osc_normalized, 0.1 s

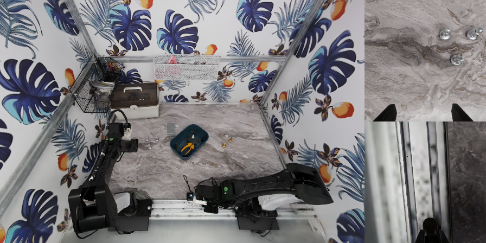R 21 -52 34, 3 31 -95, 100 -8 0, 14. L 286 337 137, 49 0 -87, 0 -100 1, 60. Camera -140 47 875, 63 1 -78, 0 -100 -1

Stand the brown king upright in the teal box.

[0.030, 0.006, 0.073, -0.007, 0.006, -0.017, 1.00, 0.000, 0.000, 0.000, 0.000, 0.000, 0.000, -0.28]
